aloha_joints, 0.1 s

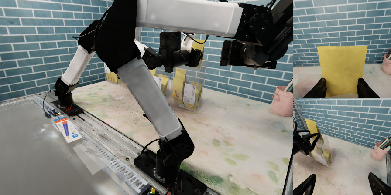R joints -40 60 54 -33 -65 -35, 288 -349 288, 83 48 -27, 49 -87 -1, 90. L joints -62 129 100 32 -62 6, 402 -139 264, 100 -1 2, 0 -100 -6, 50. Camera -292 -502 377, 67 63 -39, 68 -73 0
[-1.074, 2.251, 1.738, 0.555, -1.075, 0.097, 0.54, -0.706, 1.045, 0.939, -0.575, -1.136, -0.619, 0.98]

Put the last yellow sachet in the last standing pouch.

[-1.077, 2.248, 1.723, 0.601, -1.086, 0.093, 0.42, -0.706, 1.045, 0.939, -0.575, -1.136, -0.619, 0.98]
